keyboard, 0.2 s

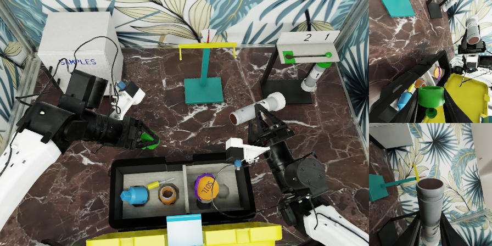R 170 588 328, -38 -19 91, 23 -97 -10, 32. L -83 606 265, 74 67 9, 66 -68 -32, 42. Camera 843, 0 89 45, 100 0 0

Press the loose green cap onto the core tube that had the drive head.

R> x16 L> d16 r5 w1 k2 e2 l2 x22
